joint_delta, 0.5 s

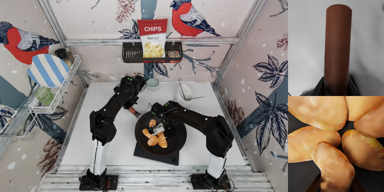R joints 44 108 87 -76 6 -54, 243 -95 95, -4 -15 -99, 99 14 -7, 42. L joints -28 122 126 -91 -21 -81, 391 162 182, 19 29 -94, 80 -60 -2, 31. Camera -119 51 884, 64 0 -77, -1 -100 -1

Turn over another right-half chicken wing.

R488503471505496475511 L500500500500500500493
